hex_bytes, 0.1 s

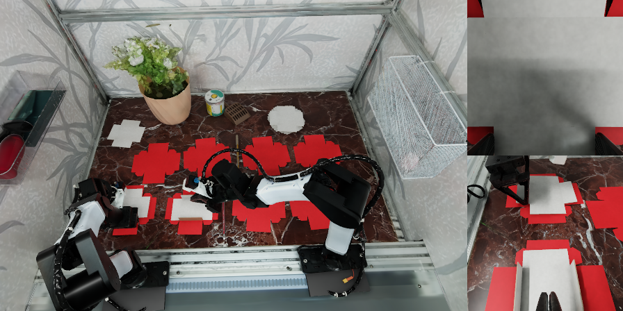R -140 803 348, -84 53 5, 7 1 100, 1. L -388 881 304, -1 98 21, 100 0 4, 79. Camera 903, -1 84 54, 100 2 0

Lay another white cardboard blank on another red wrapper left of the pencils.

800800800800800800FDD7FF8027FA8008008002D8
